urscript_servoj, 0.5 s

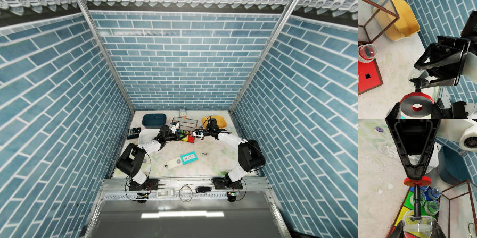R joints 16 96 58 -10 -56 -75, 333 -59 154, 12 90 -41, 86 10 49, 30. L joints -28 94 44 29 44 -45, 317 5 165, 28 -92 -26, -42 -36 83, 33. Camera -107 61 891, 63 -1 -77, -1 -100 1
servoj([0.2877, 1.6705, 1.0119, -0.1699, -0.9768, -1.3106]) # right
rq_move(173) # right
servoj([-0.4855, 1.6323, 0.7617, 0.5028, 0.7612, -0.7901]) # left
rq_move(164) # left

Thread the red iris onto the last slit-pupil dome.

servoj([0.2877, 1.6705, 1.0119, -0.1699, -0.9740, -1.3106]) # right
rq_move(202) # right
servoj([-0.4904, 1.6236, 0.7539, 0.5006, 0.7571, -0.7925]) # left
rq_move(191) # left
